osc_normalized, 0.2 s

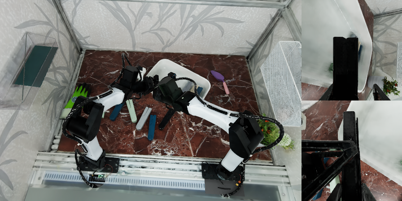R 343 28 145, 57 41 -71, 1 -87 -50, 25. L 393 42 138, 42 -77 -48, 4 -51 86, 52. Camera -134 45 950, 47 2 -88, 6 -100 1

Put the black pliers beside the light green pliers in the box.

[0.039, -0.060, -0.021, -0.088, 0.035, -0.073, 0.72, -0.094, 0.182, -0.033, 0.146, 0.123, -0.137, -0.09]
